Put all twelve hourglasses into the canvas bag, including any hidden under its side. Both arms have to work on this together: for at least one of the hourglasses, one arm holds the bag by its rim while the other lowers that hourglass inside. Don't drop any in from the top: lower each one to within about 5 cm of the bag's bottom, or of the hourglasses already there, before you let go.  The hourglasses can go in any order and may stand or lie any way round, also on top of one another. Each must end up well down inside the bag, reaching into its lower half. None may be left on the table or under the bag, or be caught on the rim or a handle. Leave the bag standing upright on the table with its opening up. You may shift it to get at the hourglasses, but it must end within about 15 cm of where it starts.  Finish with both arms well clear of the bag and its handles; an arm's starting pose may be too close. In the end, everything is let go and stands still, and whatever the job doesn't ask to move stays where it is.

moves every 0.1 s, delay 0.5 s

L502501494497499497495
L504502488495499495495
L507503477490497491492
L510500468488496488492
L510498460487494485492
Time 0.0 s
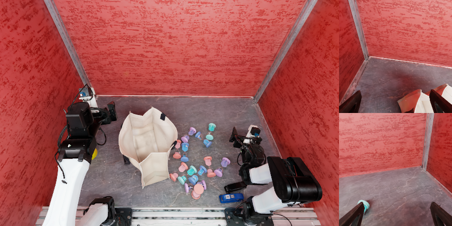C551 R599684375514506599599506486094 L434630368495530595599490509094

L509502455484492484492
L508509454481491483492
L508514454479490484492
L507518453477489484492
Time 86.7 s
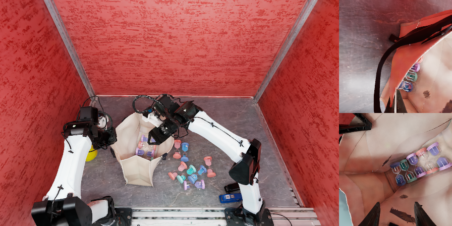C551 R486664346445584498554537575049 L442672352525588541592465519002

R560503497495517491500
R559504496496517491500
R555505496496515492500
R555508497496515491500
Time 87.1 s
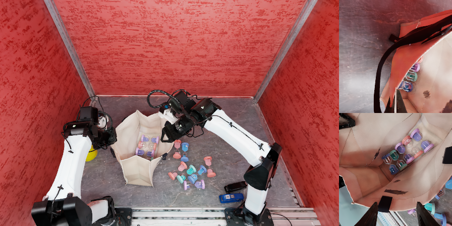C551 R501661345450587502568537564054 L442672352525588541592465519002

R554510497496515491500
R552511496497514492500
R551513496497514491500
R550514497497513491500
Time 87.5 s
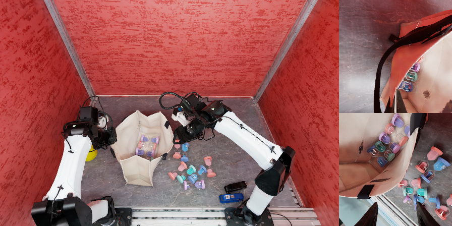C551 R514665345457590503578536551054 L442672352525588541592465519002

R546513498498513492500
R547516497497513491500
R546518497497512491500
R544516497497511491500
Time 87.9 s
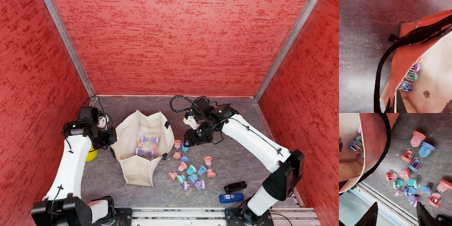C551 R526672344464593502586533540054 L442672352525588541592465519002

R543519496497511491500
R542521496497511491500
R540520495498510491500
R538522496498510491500
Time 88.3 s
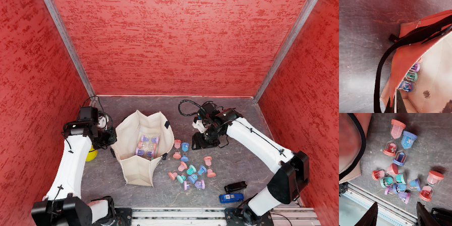C551 R537680344470595501591528530054 L442672352525588541592465519002

R534521497499509491500
R531520497499508492500
R526513498499507493500
R521512498499506494500
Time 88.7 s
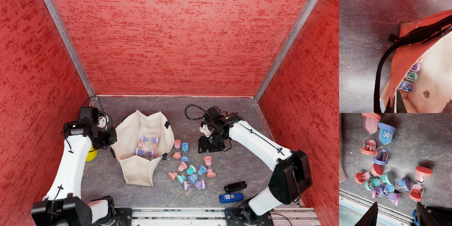C551 R546690344476597498595524520054 L442672352525588541592465519002

R517511498499505495500
R515513495498505495500
R515512495498504495500
R515509495498504495500
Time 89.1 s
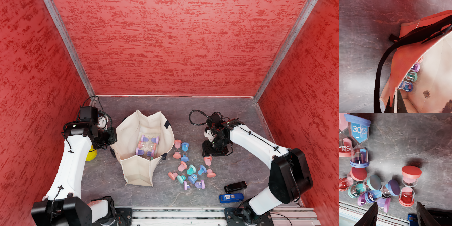C551 R552699344481598497597519515054 L442672352525588541592465519002

R514507495498504495500
R514507495497504495500
R515507494497504495500
R515507494497504495500
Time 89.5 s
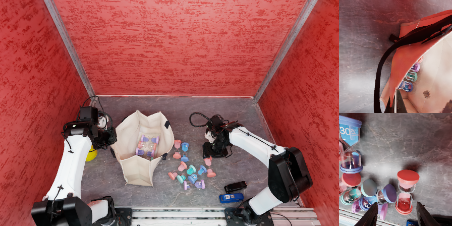C551 R553704344482598499597518513054 L442672352525588541592465519002

R515504493497504495500
R515501493497504495500
R516499493497504495500
R516498493497504495500
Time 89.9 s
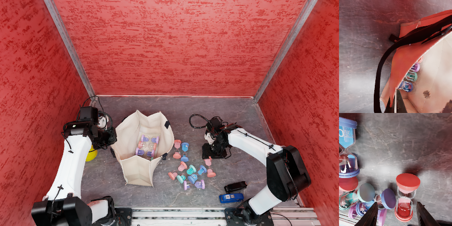C551 R553707345481598499597518513054 L442672352525588541592465519002

R516498492497504495500
R516498492496504495500
R514498491496503495500
R511497493497502496500
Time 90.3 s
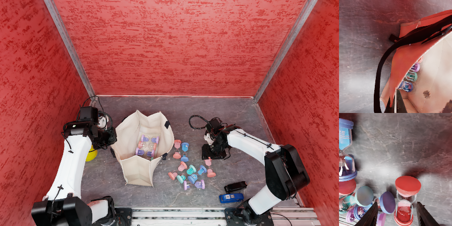C551 R553709345481598500597519513054 L442672352525588541592465519002

R507497495
R503496497
R500496500
R499497501
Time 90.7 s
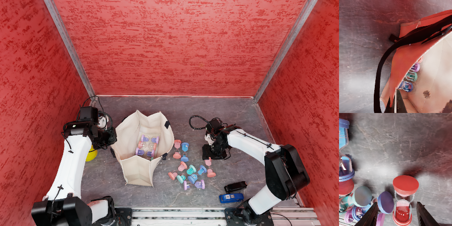C551 R554709344483599499598517511054 L442672352525588541592465519002

R499498502
R499499502
R499499502
R499499502
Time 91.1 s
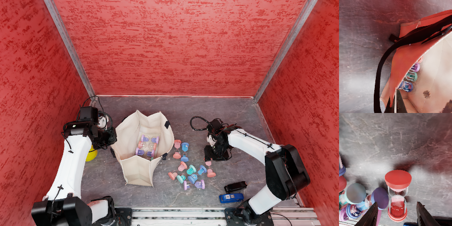C551 R557709343487599496599514509054 L442672352525588541592465519002

R498499502
R499499502
R499499502
R499499502
R499499502
R499499502
R498514503501500501495
R496529503501501501495
R497530502500501501494
R498533499
R497532500
R497527498499500500492
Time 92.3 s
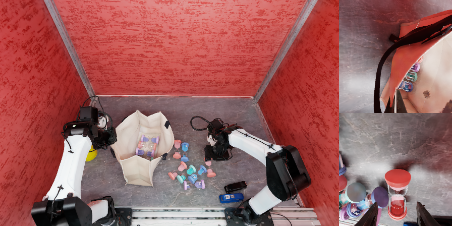C551 R557708343486599497599514509053 L442672352525588541592465519002

R498523496498500500495
R499517496498500500492
R499515496498500500492
R499515494497500499492
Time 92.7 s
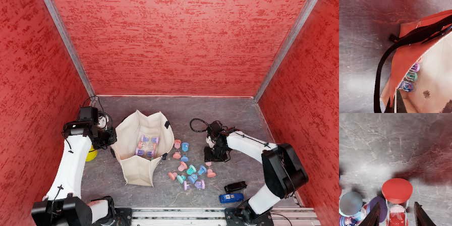C551 R556715344485599499599515509047 L442672352525588541592465519002

R500517492496500499495
R502507492496500499495
R503497492496500499506
R503482493496500499500
